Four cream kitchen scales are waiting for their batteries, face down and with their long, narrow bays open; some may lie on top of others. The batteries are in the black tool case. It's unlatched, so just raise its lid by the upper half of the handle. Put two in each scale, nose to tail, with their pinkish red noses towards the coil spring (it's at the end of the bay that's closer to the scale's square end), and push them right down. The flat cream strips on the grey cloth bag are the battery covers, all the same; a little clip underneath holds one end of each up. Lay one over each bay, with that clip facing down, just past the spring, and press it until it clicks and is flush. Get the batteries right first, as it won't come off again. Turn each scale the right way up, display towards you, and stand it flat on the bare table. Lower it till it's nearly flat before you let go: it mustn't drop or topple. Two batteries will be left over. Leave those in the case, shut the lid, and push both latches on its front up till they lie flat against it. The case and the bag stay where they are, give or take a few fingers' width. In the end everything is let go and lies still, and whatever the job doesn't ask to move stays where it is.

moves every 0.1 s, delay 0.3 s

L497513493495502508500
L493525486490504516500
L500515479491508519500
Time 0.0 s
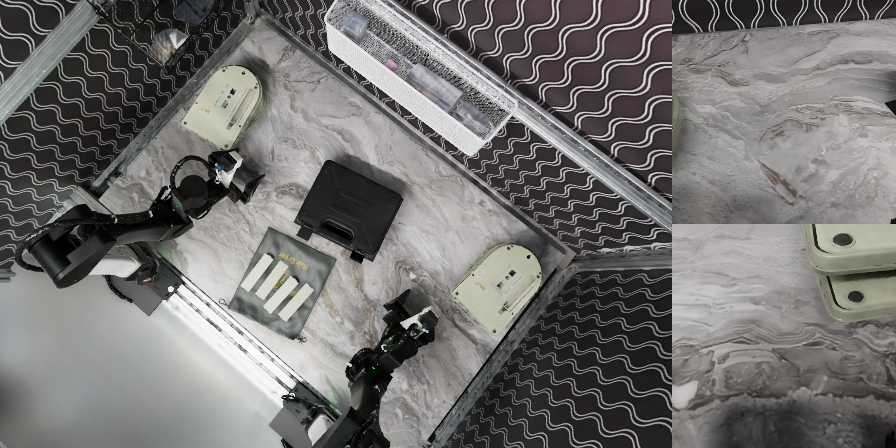C584 R557768226558550564569512428094 L445755321562537569573507432093

L510496476495513519500
L523486470498519520500
L527487465498523522500
L529498457496526527500
L528506453495528531500
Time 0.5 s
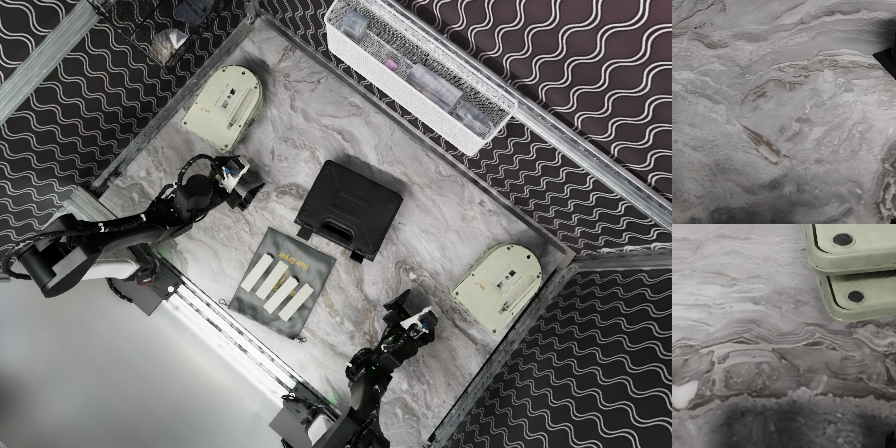C584 R557768226558550564569512428094 L445759316559550563568511427093

L528507451495529533486
L527511450495530534486
L523514450494530536482
L519513449494530537489
L518510450495529537483
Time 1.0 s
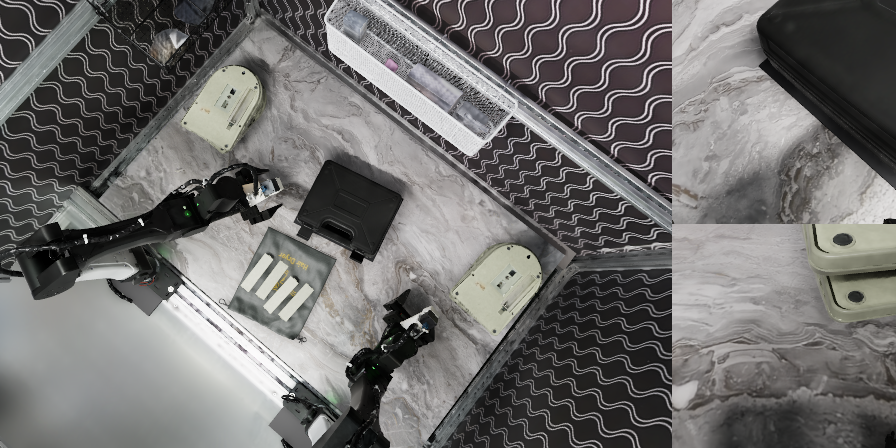C584 R557768226558550564569512428094 L462751303562565543537524410087

L516507450495529536488
L525503455496528530483
L533500460497526525489
L530499470498520517476
L523500477499515512481
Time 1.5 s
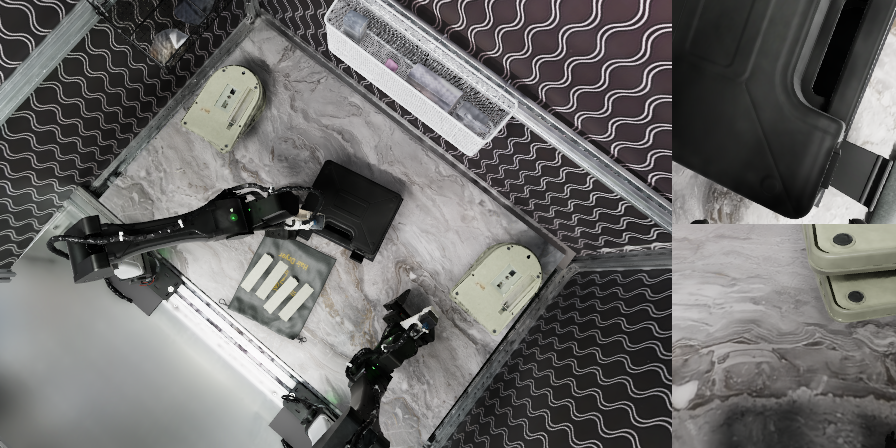C584 R557768226558550564569512428094 L481750283543588518487526404056

L504504485499509510490
L495505492499505508500
L491506494499503507500
L492506495499502505500
L495504496499502504500
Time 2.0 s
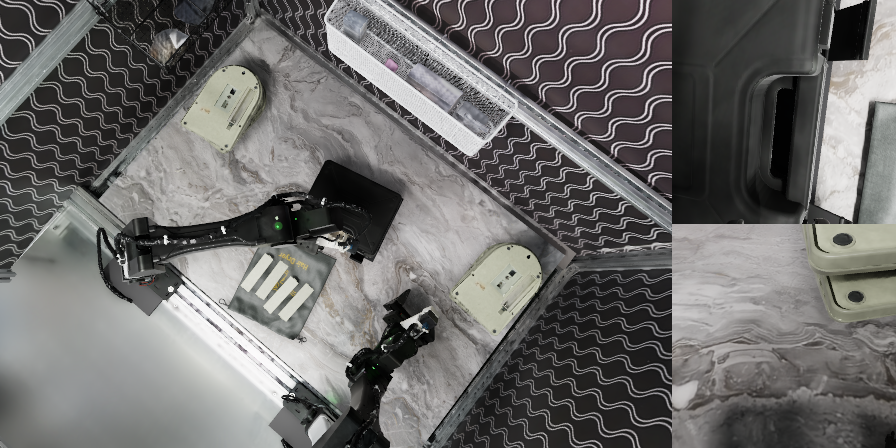C584 R557768226558550564569512428094 L495748274535593510465523409030

L497504496499502503500
L498503497499501503500
L499503497
L500502498
hold
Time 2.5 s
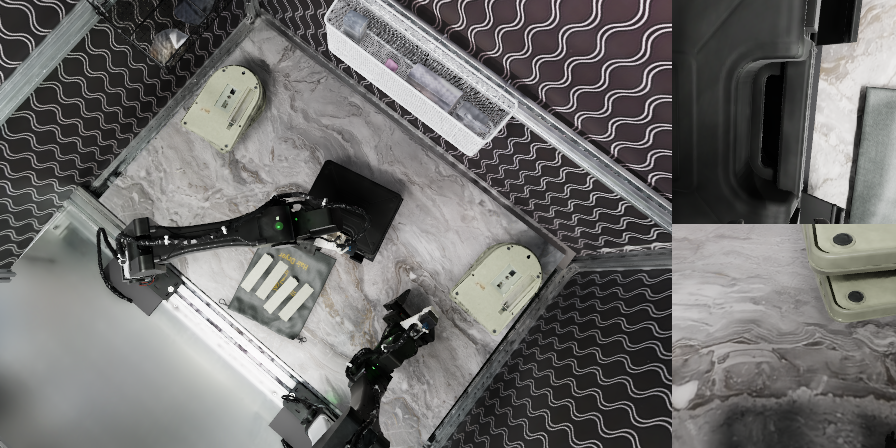C584 R557768226558550564569512428094 L494749274531594510463522410030

hold
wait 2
L505505495495502500500
L509511490491504501500
L521519492490505500500
L529525496491504499500
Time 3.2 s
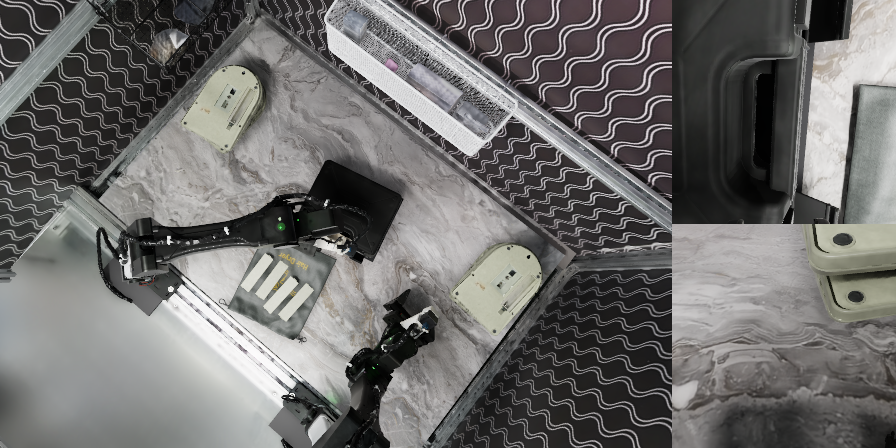C584 R557768226558550564569512428094 L493750273530595508461520410030

L523526500493503499500
L514524502496502499500
L506518505
L504515507
L499519507499499500500
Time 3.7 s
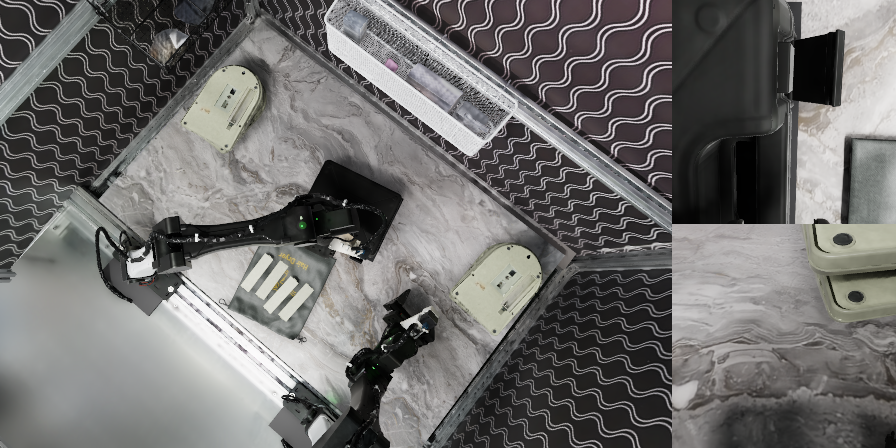C584 R557768226558550564569512428094 L502759269529596497456510411030

L494523506
L495517506
L496513506
L499506506
L499504506
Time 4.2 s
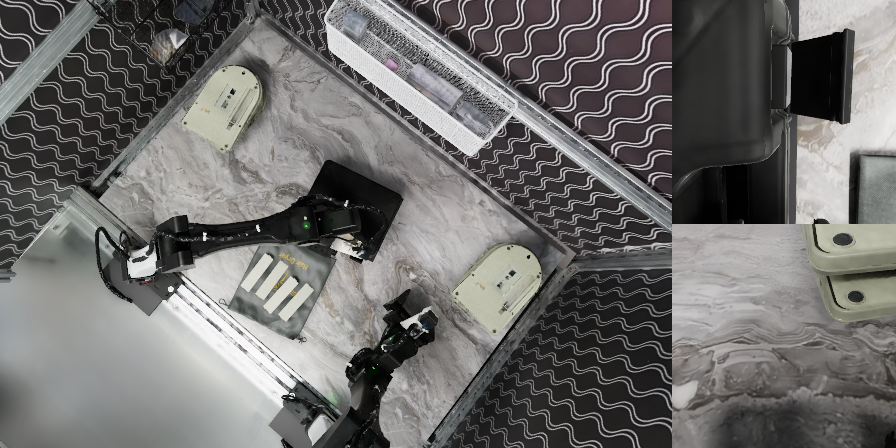C584 R557768226558550564569512428094 L502764269529596496456509411030

L498505506
L497505506
L497504505
L498501503
hold
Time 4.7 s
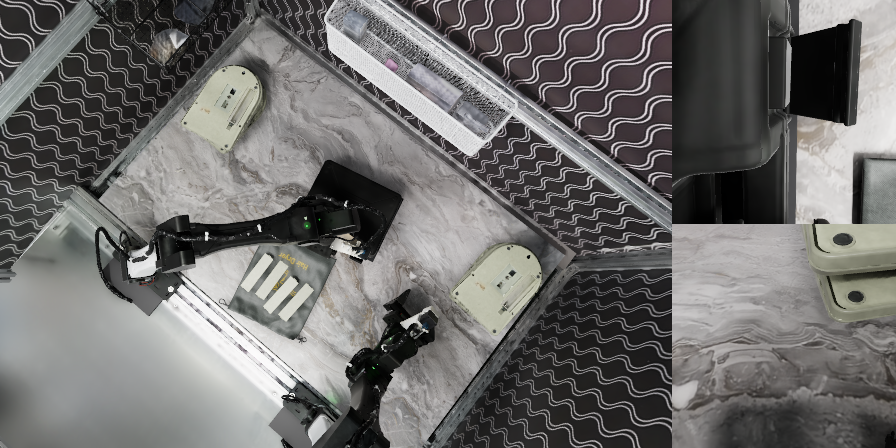C584 R557768226558550564569512428094 L502766270529596495456509411030

L501498499
L500498499
L500498499
hold
L500498499
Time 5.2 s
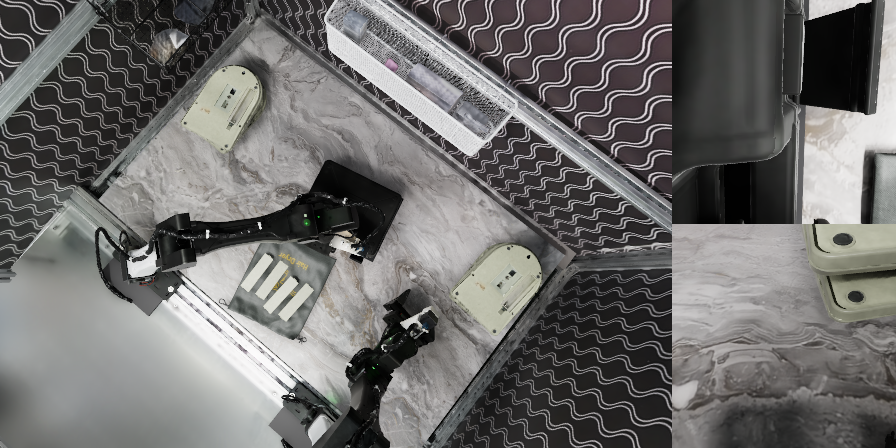C584 R557768226558550564569512428094 L501767271529596495457509410030

L500498499
hold
L500498499
hold
L500498499500500501495
L500498499500500501495
L500498500500500501494
L501498500500500500494
L502498500500500500494
L501499500499500500494
L500500500499500500494
L499502499499500500494
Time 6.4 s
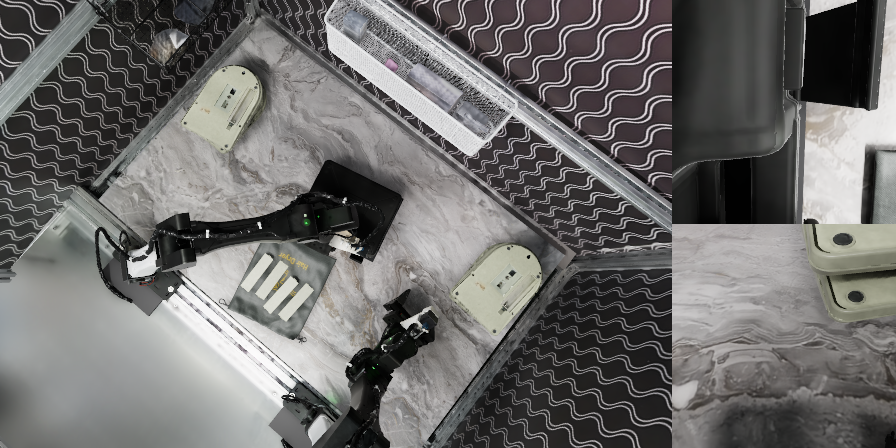C584 R557768226558550564569512428094 L501767271528596496457509410020

L500502498499500500495
L500502498499500500495
L492499496496500505507
L485495493492501509500
L483489493490501511500
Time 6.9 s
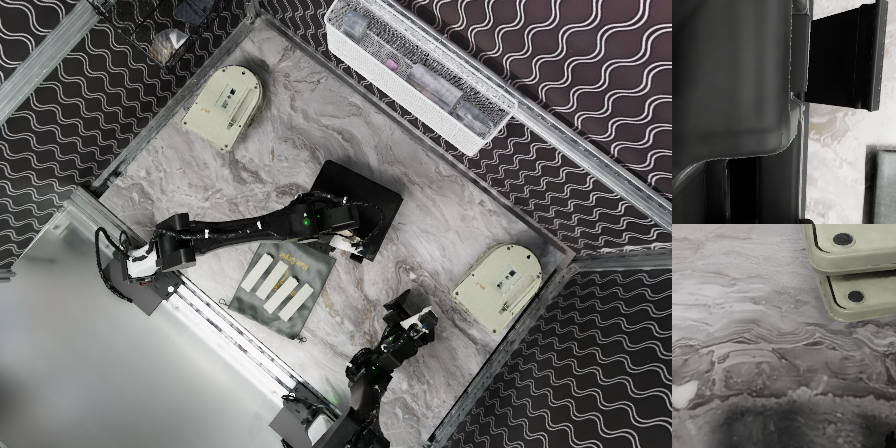C584 R557768226558550564569512428094 L502766271529596496457509410017

L480486491489501512500
L486482495490501510500
L492478498491500507500
L498480501493500504500
L503482502496500500500
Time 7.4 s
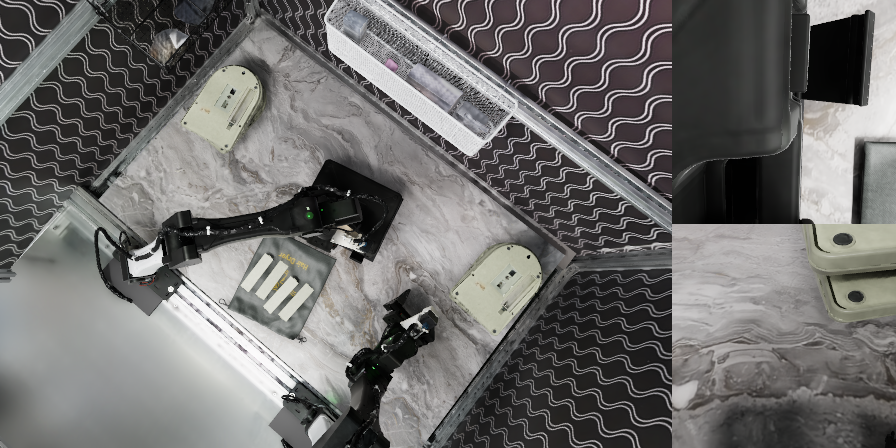C584 R557768226558550564569512428094 L501762271525596489457502410017

L502487501
L501489500
L501491500
L503491500
L502491500
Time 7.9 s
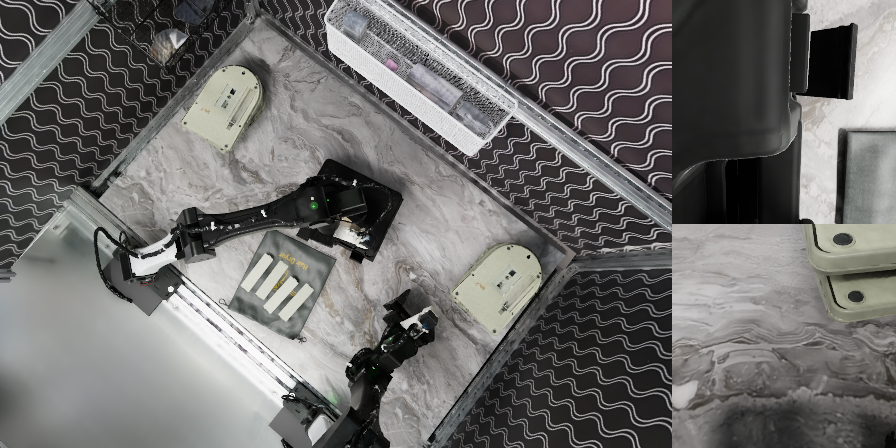C584 R557768226558550564569512428094 L502758272521596483457493410017

L503491500
L502491500
L502492500
L502494500
L502495501
L502495501
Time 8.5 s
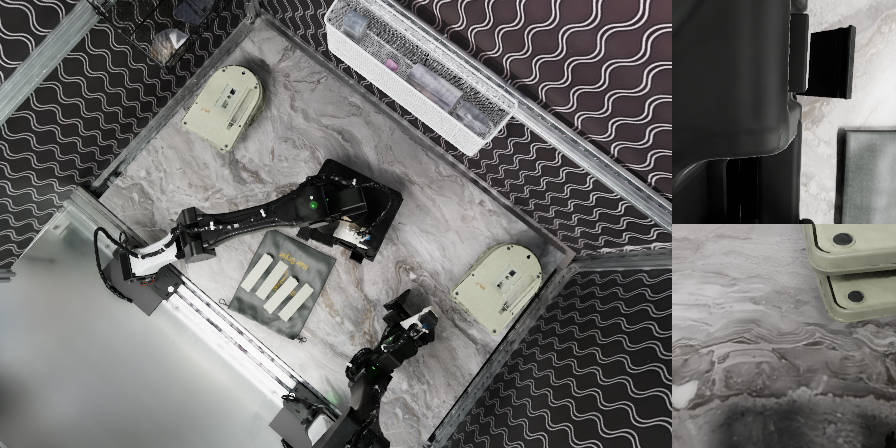C584 R557768226558550564569512428094 L502757272522596483457493410018

L501497500
L501498500
hold
hold
hold
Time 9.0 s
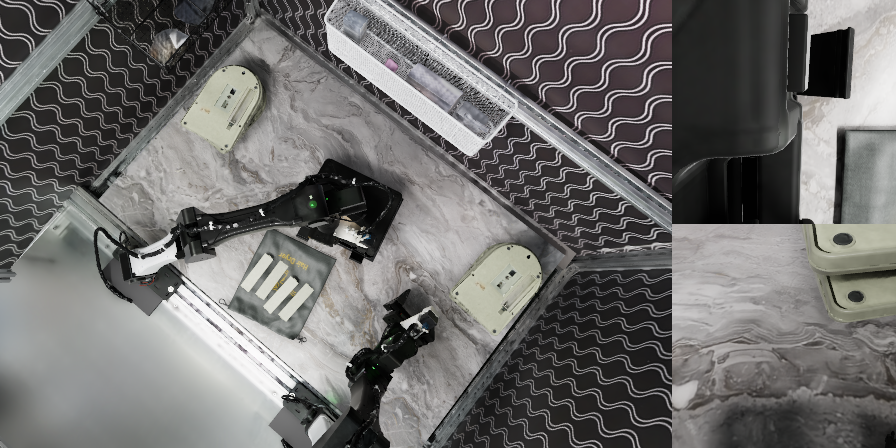C584 R557768226558550564569512428094 L502757272522596482457493410018

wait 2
L500499500500500500514
L500499500500500500511
L499500500500500500506
L497505500
L496506501
L496506501
L499495503502500499500
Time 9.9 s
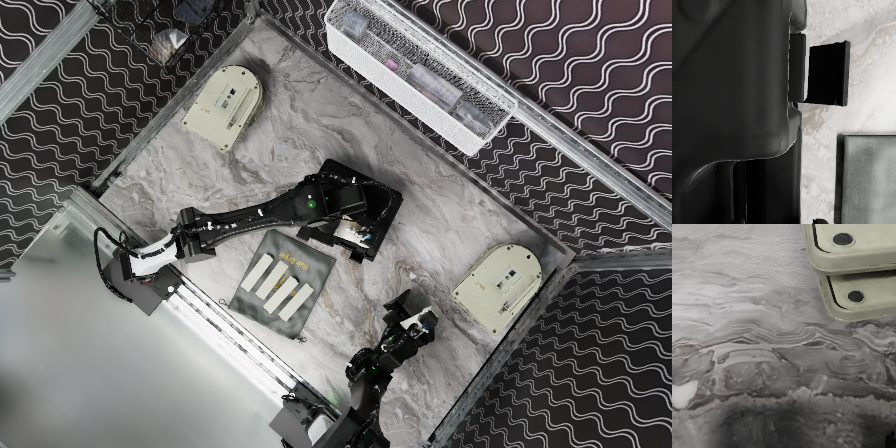C584 R557768226558550564569512428094 L503755272524595482457494410029

L504482505504500495500
L511471513512498489500
L518464522520495485500
L508471515531494488500
L497482503538494494500
L492492487541494496500
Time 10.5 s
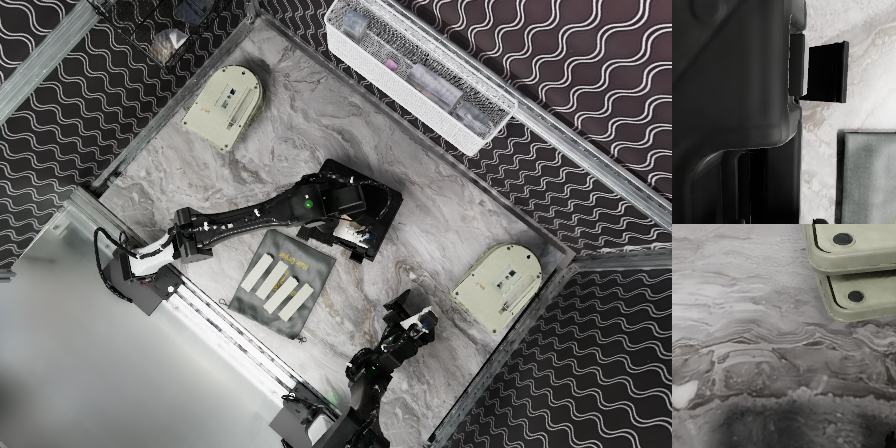C584 R557768226558550564569512428094 L503751273528595486457499410029

L496493482543494494500
L504496487540491487500
L511496494536487481500
L513501504529483476495
L513505511523481473495
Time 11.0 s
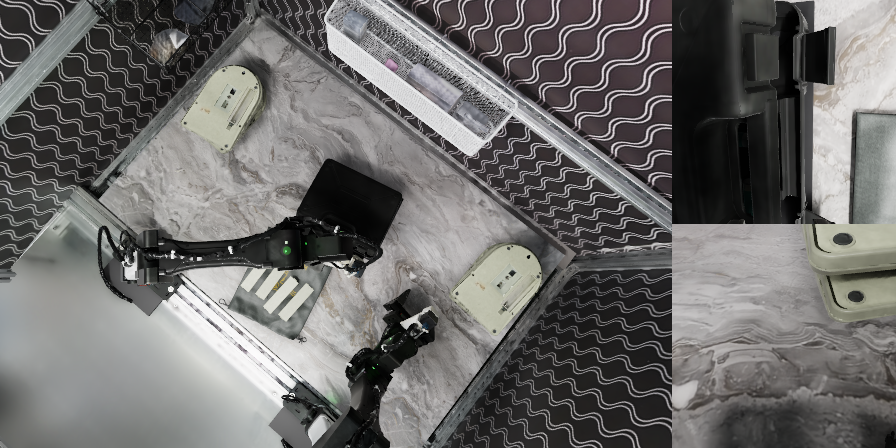C584 R557768226558550564569512428094 L499746266533591524455538419029

L508512515518481474494
L504516513516482475494
L506515513513486479494
L507513511511489482494
L513503518508491484494
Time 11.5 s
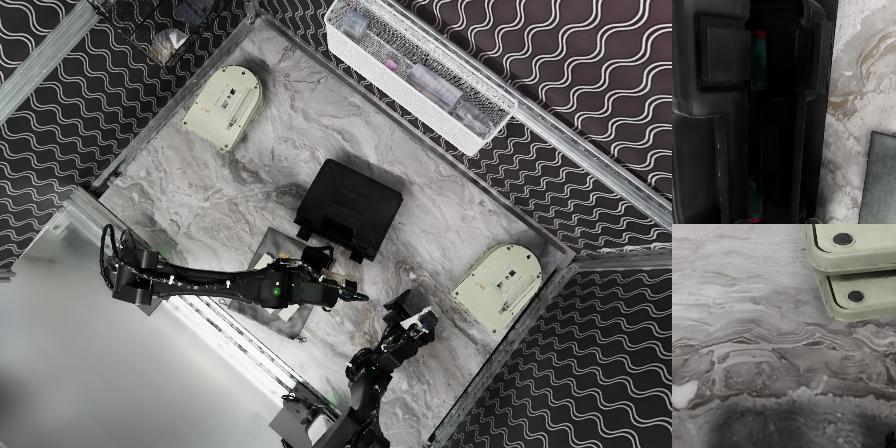C584 R557768226558550564569512428094 L497753262542575551469564430023

L516501524507492487494
L519500528505491487495
L519503532504490487495
L518503535500485480495
L517501534497481473495
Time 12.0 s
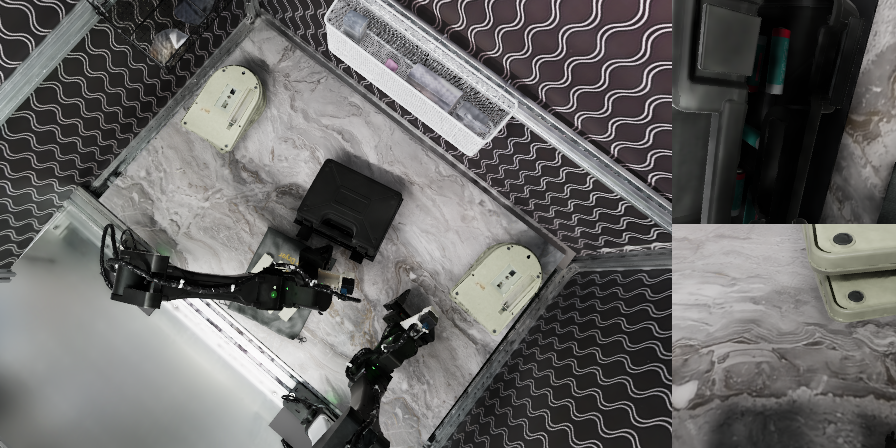C584 R557768226558550564569512428094 L499758265550562561488575434011

L515497532491475463500
L515490538487469454500
L516482547484465448500
L516476555482464445500
L515473561482466447500
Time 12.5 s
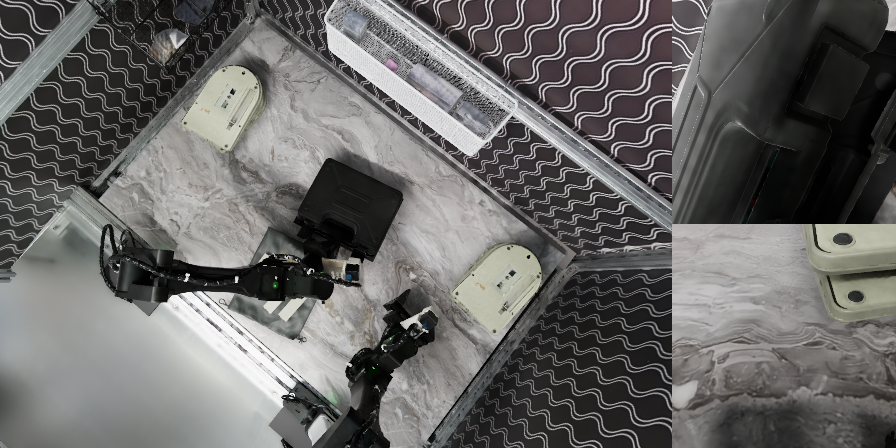C584 R557768226558550564569512428094 L504756271556554563514569429000

L515476552483473451500
L518481546487480460500
L521482546490485466500
L524480551495488474500
L525480552499492481500
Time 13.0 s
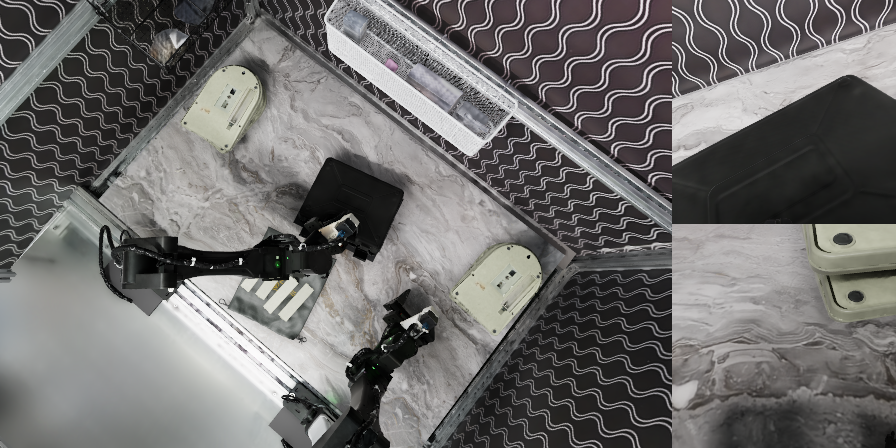C584 R557768226558550564569512428094 L509745289558535574569528433000

L523487545501495487500
L520495537502497492500
L517504528503498496500
L516508523503499498500
L513511521503498498500
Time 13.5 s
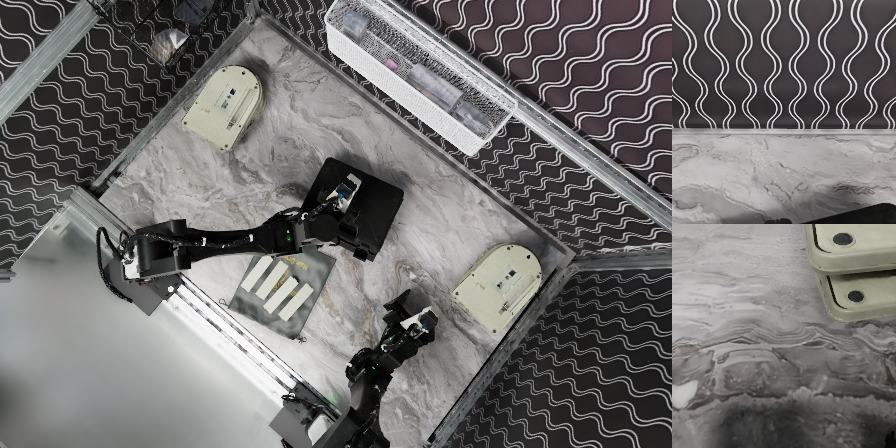C584 R557768226558550564569512428094 L516734307557523579581504441000

L511511522503498498500
L508510518502497499500
L506510514502497499500
L505510509
L504511507
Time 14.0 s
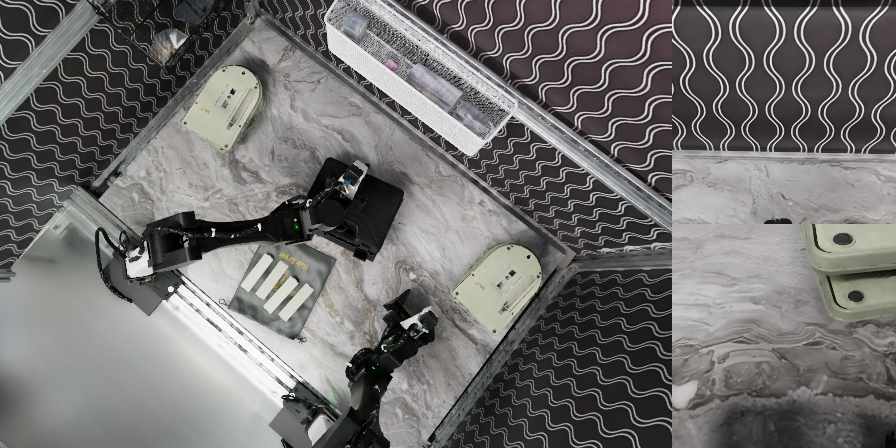C584 R557768226558550564569512428094 L520733314557520580581503441000

L504512507
L504512507
L502511506
L499507505
L498499504
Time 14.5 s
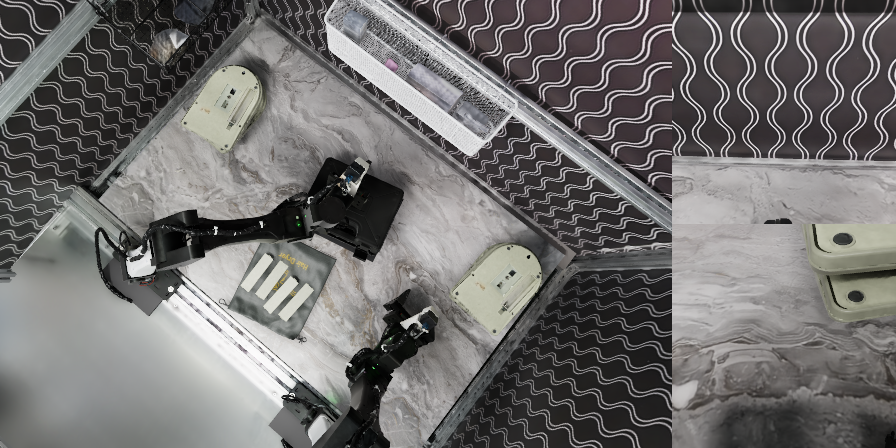C584 R557768226558550564569512428094 L521733316557519580581502441000

L498495503
L499496502
L499498501
hold
hold
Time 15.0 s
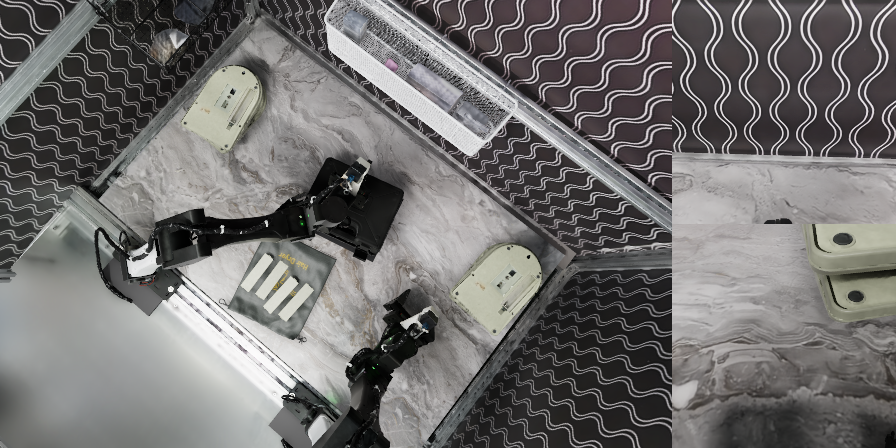C584 R557768226558550564569512428094 L522736317556518581582503443000

hold
L494500493499499500500
L488500487499497499500
L478504467497497501500
L469505450496497502500
L466497432496499501500
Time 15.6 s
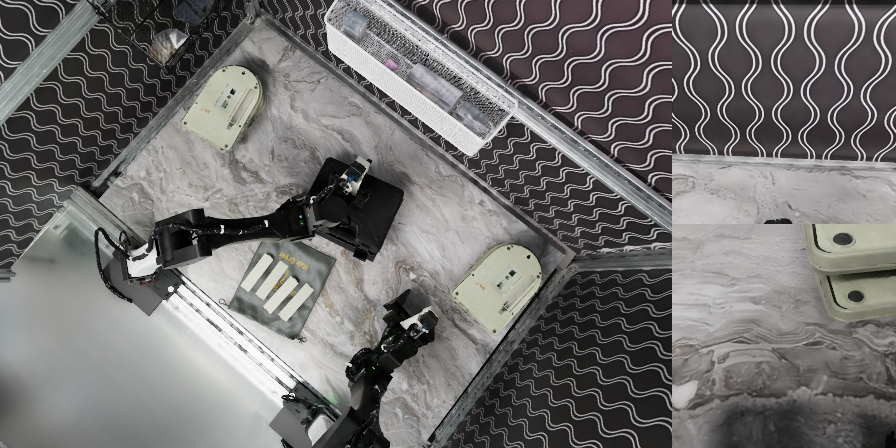C584 R557768226558550564569512428094 L521736318555518582583503444000

L465491426496499499500
L461493429496498500500
L458500435496496502500
L460502436496497501500
L463500435496499499500
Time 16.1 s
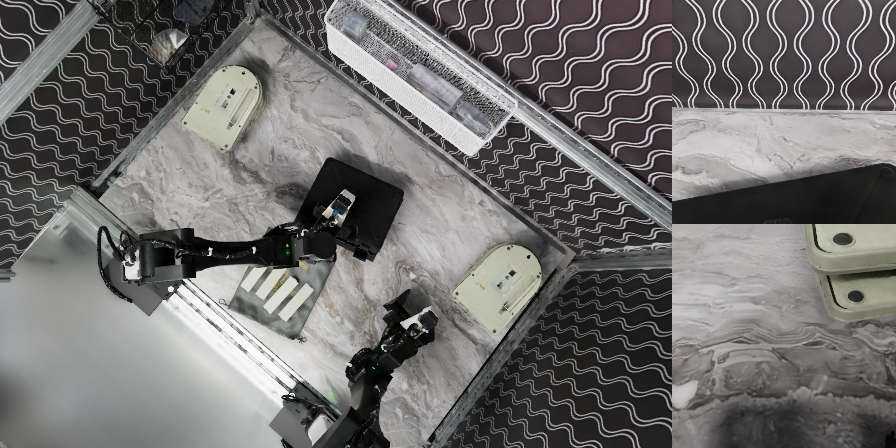C584 R557768226558550564569512428094 L512741300553523582583506444000

L471505447496500498500
L477511461496500497500
L483522480497498499500
L485532493497497501500
L489537497498498502500
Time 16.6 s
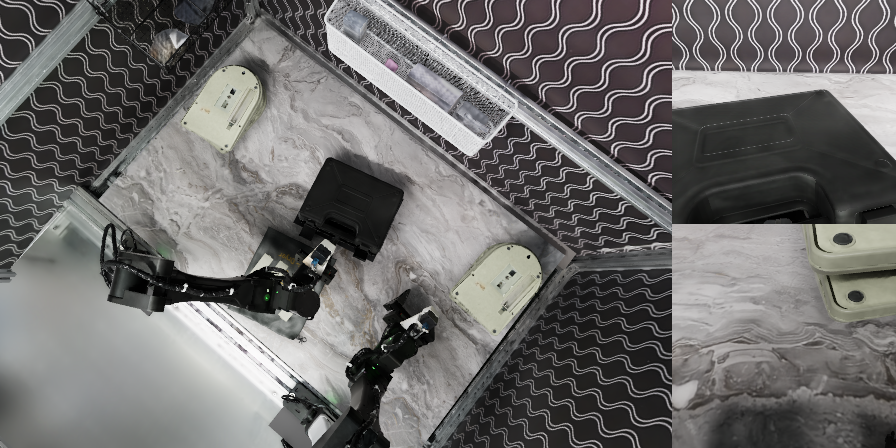C584 R557768226558550564569512428094 L502741269556526578581502441000

L490545498499499504500
L492543499499499504500
L494536500
L494531501500499502500
L492531502500500504500
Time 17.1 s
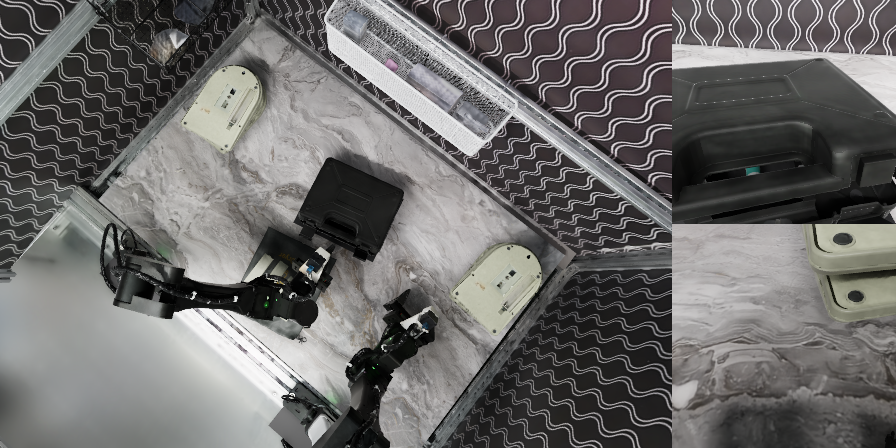C584 R557768226558550564569512428094 L500749266556528578582499442000

L491526501501500504500
L491519501500500504500
L493512501
L493509500
L493509500
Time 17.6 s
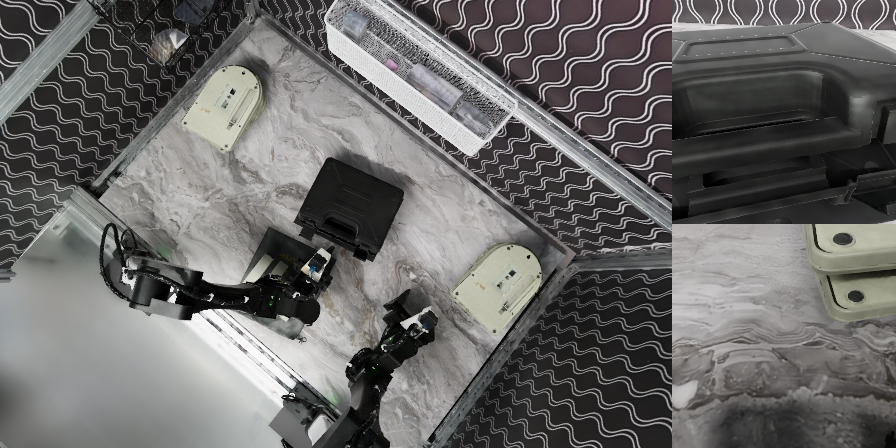C584 R557768226558550564569512428094 L499760266555529579582501443000

L493509500
L493509500
L495507500
L497504500
L499502499
L499502499
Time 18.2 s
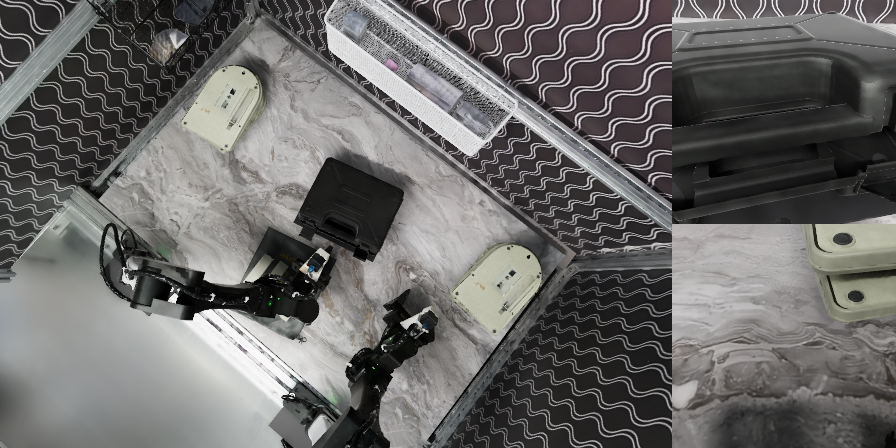C584 R557768226558550564569512428094 L498762267554530579582502443000

hold
hold
hold
hold
hold
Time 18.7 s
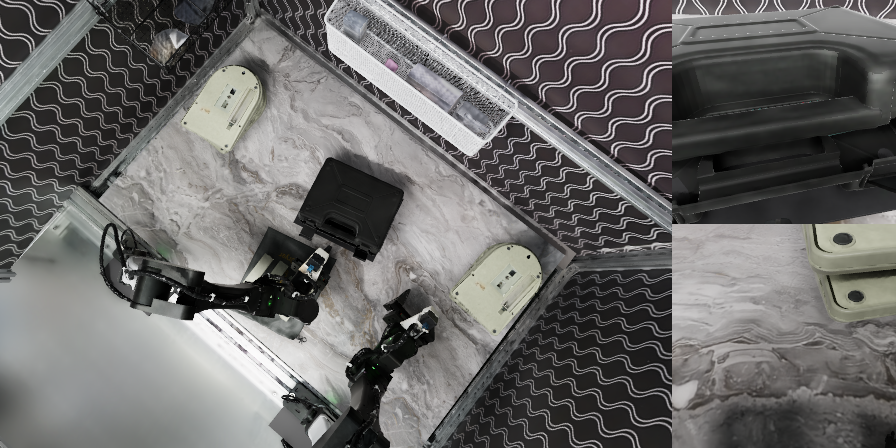C584 R557768226558550564569512428094 L497763267554531579582503443000

L505500506
L509500513
L512500519500499500500
L515499524
L516496523501498500500
L516494521501498500500
L515485515
L512478510500501500500
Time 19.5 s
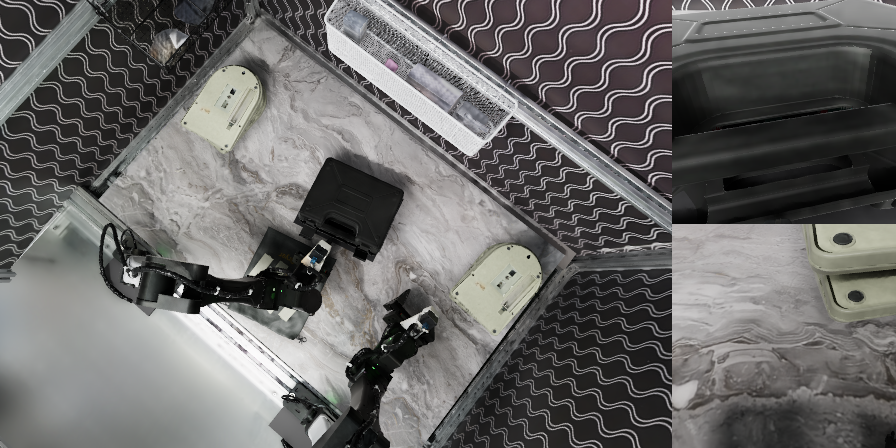C584 R557768226558550564569512428094 L498765272551532580583505444000

L512471509
L514463511500503499500
L520452520500503496500
L524445528500503494500
L530439541501501490500
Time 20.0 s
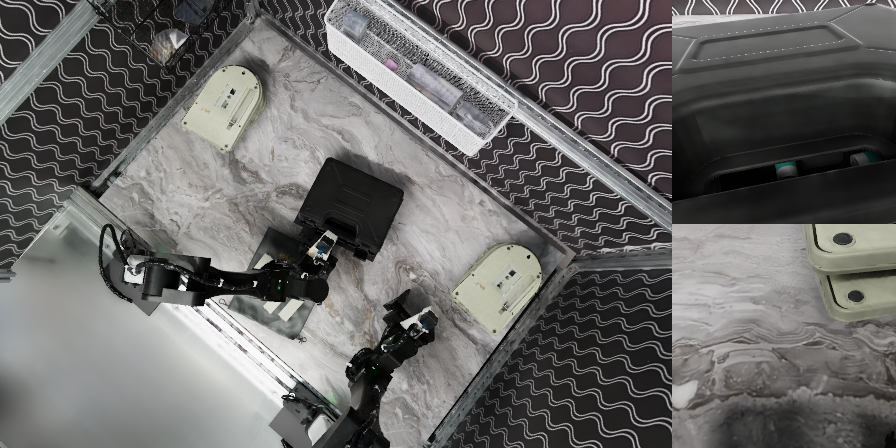C584 R557768226558550564569512428094 L500764278549533581584508446000

L531435551502500488500
L531434554504500488500
L530435553505500488500
L530439552506501488500
L529445551507501489500
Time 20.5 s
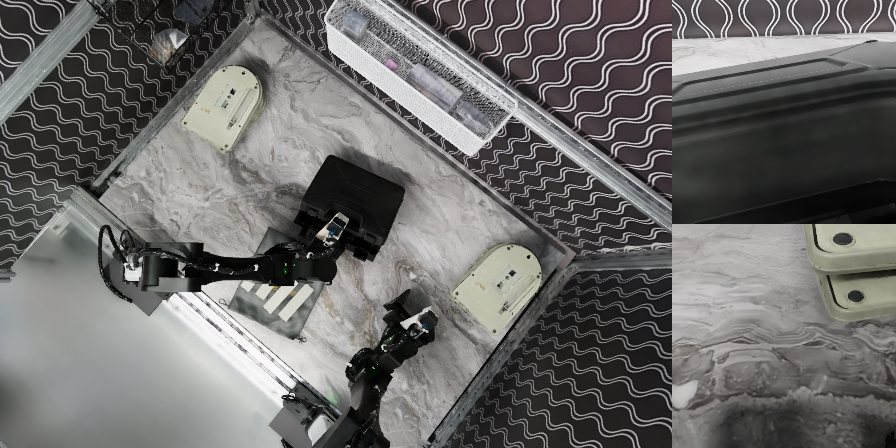C584 R557768226558550564569512428094 L507756289550535579582510444000

L526458546507501490500
L523467540507500491500
L519474532506501493500
L517475526506501493500
L515475524505501492500
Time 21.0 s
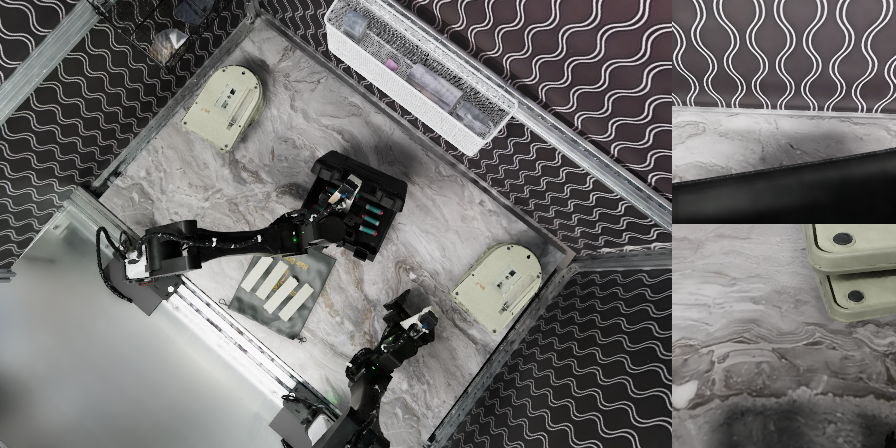C584 R557768226558550564569512428094 L516742309551527582584505446000

L514475524505500491500
L511476519504500492500
L509477516504500492500
L507478512504500493500
L506479511504500493500
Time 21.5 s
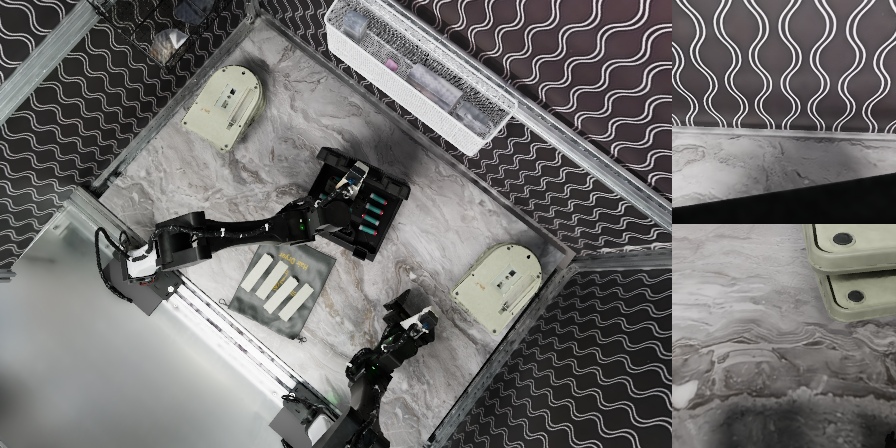C584 R557768226558550564569512428094 L519741316551525582584506446000

L506479510504500493500
L506479510503500493500
L505479509503500493500
L503481506502500494500
L502485503502500495500
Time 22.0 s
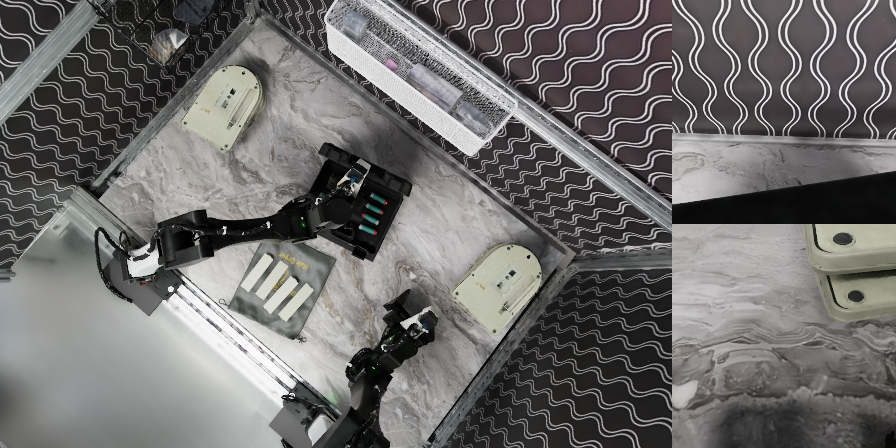C584 R557768226558550564569512428094 L520741317551524582584507446000

L501492500
L501493499
L501493499
L500494499
L500494499
